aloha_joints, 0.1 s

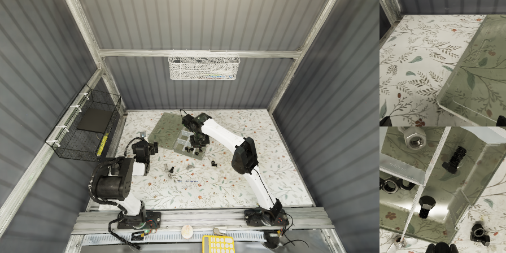R joints 43 138 133 -85 7 38, 354 0 101, 8 -8 -99, 9 -99 9, 13. L joints -2 93 25 43 -13 0, 399 326 81, 89 19 -42, 16 -98 -9, 94. Camera -129 71 877, 63 -1 -77, -2 -100 0
[-0.039, 1.622, 0.436, 0.755, -0.224, -0.005, 1.00, 0.750, 2.405, 2.320, -1.475, 0.123, 0.659, 0.14]

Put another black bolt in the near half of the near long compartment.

[-0.039, 1.622, 0.436, 0.755, -0.224, -0.005, 1.00, 0.726, 2.442, 2.387, -1.479, 0.056, 0.889, 0.00]
